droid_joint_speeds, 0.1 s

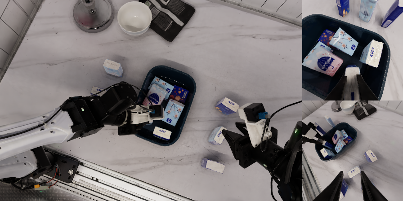R joints 7 66 49 -41 -31 -26, 265 -182 164, 38 57 -72, 72 -68 -16, 38. L joints -40 83 39 -11 17 22, 230 48 62, 23 -58 -78, -93 -37 0, 17. Camera 145 0 751, 20 7 -98, 34 -94 0

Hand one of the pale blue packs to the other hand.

[0.00, 0.00, 0.00, 0.00, 0.00, 0.00, 0.56, -0.01, -0.24, 0.29, -0.51, 0.00, -0.01, 0.85]
